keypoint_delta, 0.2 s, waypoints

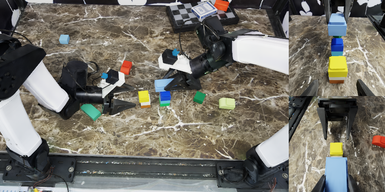R 70 572 389, -76 64 -7, -10 0 100, 31. L -45 630 377, 96 27 11, 11 0 -99, 59. Camera 689, 0 86 52, 100 0 0

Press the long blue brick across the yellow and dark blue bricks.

R481514504495498533501497472 L518511503503498500499495509
